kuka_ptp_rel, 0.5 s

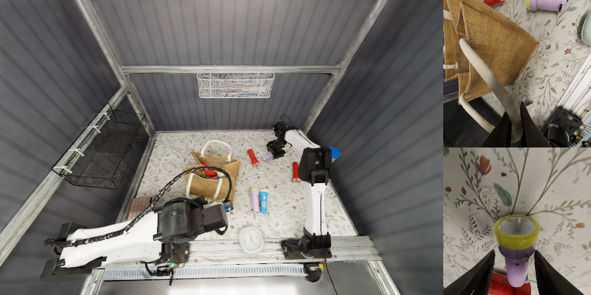R joints 2 139 118 -60 -3 73, 505 -273 29, 14 6 -99, -93 -33 -16, 57. L joints -78 63 63 -76 -32 4, 131 129 214, 56 -9 -82, -81 -25 -53, 10. Camera -51 61 796, 63 -1 -78, -2 -100 0

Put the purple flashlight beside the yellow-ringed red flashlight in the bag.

R: PTP_REL {A1 0.03, A2 -0.10, A3 -0.09, A4 -0.05, A5 -0.02, A6 0.05}
R: GRIP(0.0)
L: GRIP(0.0)
